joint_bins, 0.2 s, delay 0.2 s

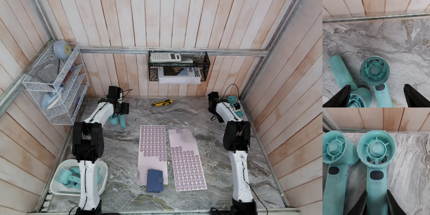R joints 1 153 133 -55 45 78, 554 -419 28, 17 -71 -69, -99 -14 -10, 31. L joints -4 131 108 -33 -3 0, 579 269 83, 57 1 -82, -4 -100 -4, 80. Camera -93 48 896, 64 -3 -76, -2 -100 3

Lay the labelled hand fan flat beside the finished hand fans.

128 131 131 127 128 128 0 128 128 128 128 128 128 216
